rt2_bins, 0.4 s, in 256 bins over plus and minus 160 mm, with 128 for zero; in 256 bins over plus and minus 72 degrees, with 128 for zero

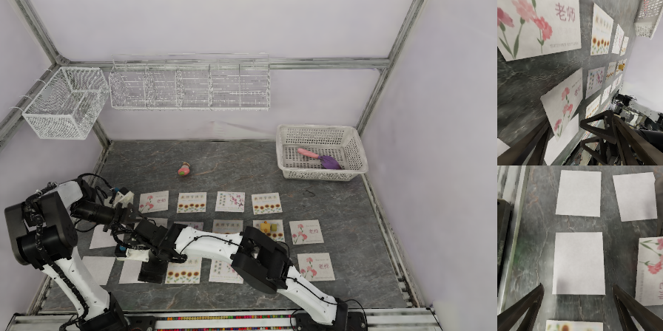R 175 251 40, -3 55 -83, 100 3 -1, 91. L 301 308 68, 2 -76 -65, 3 -65 76, 83. Camera -109 -56 883, 63 -2 -78, -2 -100 1

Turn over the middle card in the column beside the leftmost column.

0 128 128 128 128 128 128 0 128 128 129 128 127 128 1
